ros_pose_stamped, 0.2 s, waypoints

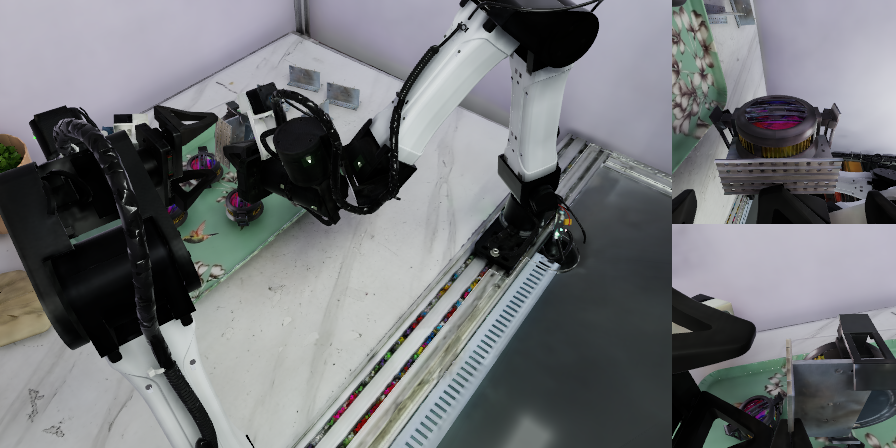R 348 -4 170, 99 3 -15, 0 -98 -18, 2. L 371 21 179, -10 -98 -17, -9 -16 98, 91. Camera -127 331 648, 43 -51 -75, -76 -65 1
right_pose: {position: {x: 0.3477, y: -0.0039, z: 0.1703}, orientation: {x: -0.755, y: 0.061, z: -0.649, w: 0.070}}
right_gripper: {position: 0.0023}
left_pose: {position: {x: 0.3712, y: 0.0208, z: 0.1789}, orientation: {x: 0.763, y: -0.068, z: -0.009, w: 0.643}}
left_gripper: {position: 0.0911}

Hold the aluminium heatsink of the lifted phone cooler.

right_pose: {position: {x: 0.3484, y: -0.0037, z: 0.1708}, orientation: {x: -0.756, y: 0.062, z: -0.648, w: 0.063}}
right_gripper: {position: 0.0000}
left_pose: {position: {x: 0.3699, y: 0.0050, z: 0.1727}, orientation: {x: 0.768, y: -0.055, z: -0.008, w: 0.638}}
left_gripper: {position: 0.0920}
